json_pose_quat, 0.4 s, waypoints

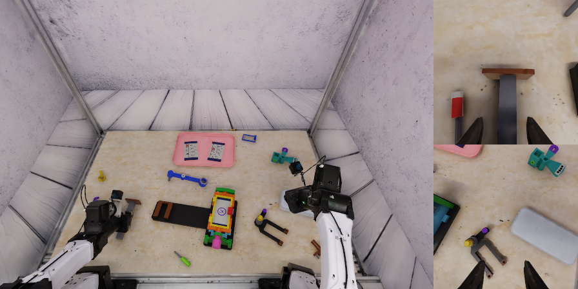R 246 -326 194, 55 14 -82, 25 -97 1, 39. L 258 296 38, 70 -8 -71, -12 -99 0, 44. Camera -133 -67 892, 66 0 -75, 0 -100 0
{"right": {"position": [0.246, -0.326, 0.194], "rotation": [0.033, -0.947, -0.122, -0.296], "gripper": 0.039}, "left": {"position": [0.258, 0.296, 0.038], "rotation": [0.020, 0.923, -0.055, 0.380], "gripper": 0.044}}

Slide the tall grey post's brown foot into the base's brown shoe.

{"right": {"gripper": 0.040}, "left": {"position": [0.268, 0.293, 0.052], "rotation": [0.028, 0.909, -0.061, 0.411]}}
